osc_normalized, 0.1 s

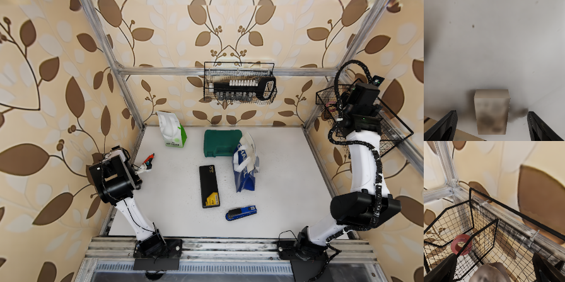R 439 -502 454, 68 -70 -23, -71 -70 2, 84. L 309 496 17, -2 -1 -100, -79 -62 2, 80. Camera -117 71 888, 64 1 -77, 1 -100 -1

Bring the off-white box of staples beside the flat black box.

[0.000, 0.000, 0.000, 0.000, 0.000, 0.000, -0.81, 0.001, -0.003, 0.000, 0.000, 0.000, 0.000, -0.68]
